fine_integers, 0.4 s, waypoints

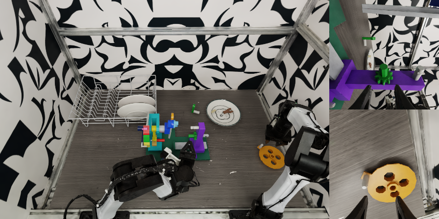R 315 -461 85, -4 -10 -99, -37 -92 11, 40. L 280 -52 123, 97 -25 -2, 2 0 100, 32. Camera -125 73 887, 63 -2 -78, -1 -100 1
31547,-46102,8481,29825,-5718,-244,4045,27974,-5174,12281,13302,10419,10116,3245

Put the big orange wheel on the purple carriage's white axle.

32174,-43554,8755,28021,-12690,1834,3946,28037,-5145,12208,13339,10297,10040,3284
